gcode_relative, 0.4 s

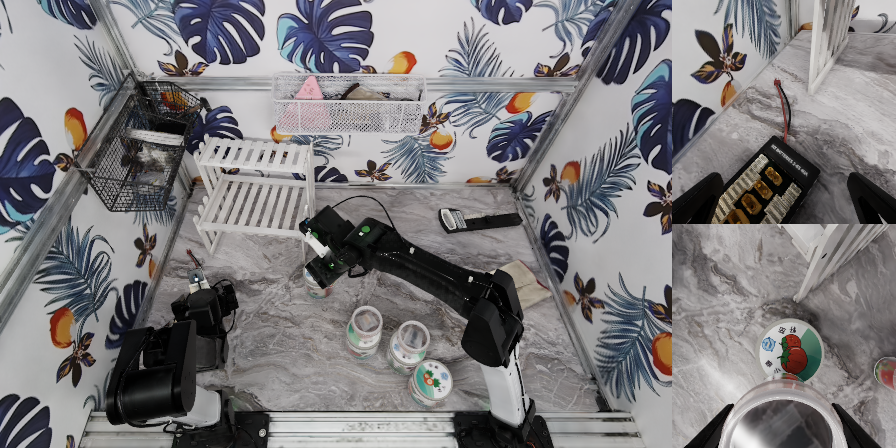R 328 83 161, 33 30 -89, 69 -73 1, 70. L 312 405 59, 80 42 -43, 42 -90 -10, 94. Camera -118 61 892, 62 0 -78, 0 -100 0

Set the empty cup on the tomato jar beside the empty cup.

T1 G91 G1 X14.5 Y-3.9 Z-1.2 A-0.2 B-0.1 C1.6 S66.2
